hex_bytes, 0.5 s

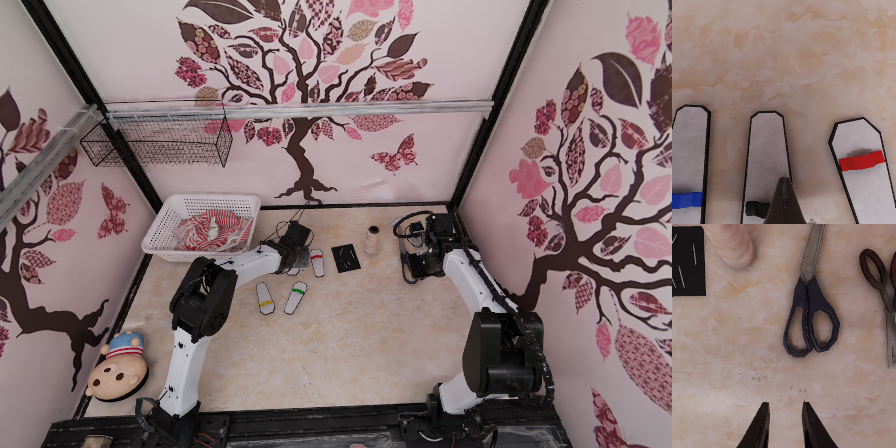R 233 756 494, -9 91 41, 97 0 23, 26. L -136 861 607, 1 82 57, 100 0 -2, 0. Camera 894, 0 75 66, 100 0 0

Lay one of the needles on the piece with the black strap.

8058017FD800800800B867FD8008087FC805809FFF
